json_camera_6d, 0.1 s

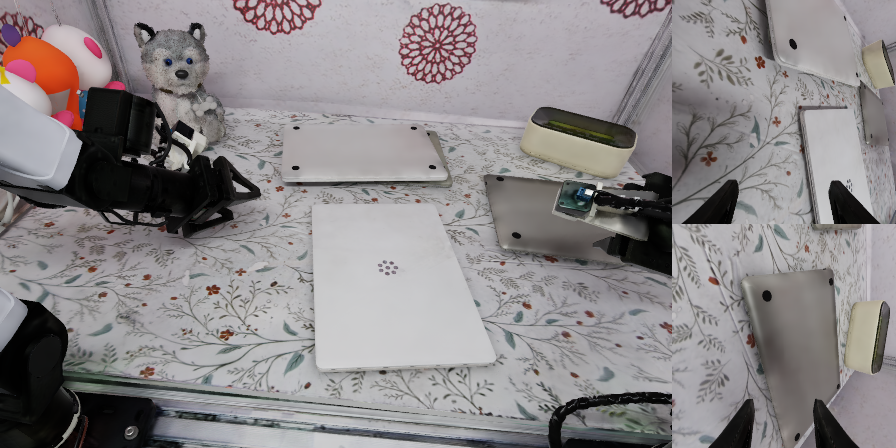R 349 7 512, -4 7 100, 31 -95 8, 41. L -143 -30 588, 62 9 78, 72 -46 -52, 66. Camera 431, 4 -76 -65
{"right": {"position": [0.349, 0.007, 0.512], "rotation": [-0.950, -0.310, -0.022, 0.308, -0.948, 0.077], "gripper": 0.041}, "left": {"position": [-0.143, -0.030, 0.588], "rotation": [-0.310, -0.885, 0.348, 0.719, -0.458, -0.524], "gripper": 0.066}}

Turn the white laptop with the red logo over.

{"right": {"position": [0.323, 0.017, 0.510], "rotation": [-0.840, -0.541, 0.043, 0.532, -0.806, 0.261], "gripper": 0.031}, "left": {"position": [-0.120, -0.017, 0.576], "rotation": [-0.284, -0.835, 0.471, 0.635, -0.532, -0.560], "gripper": 0.061}}
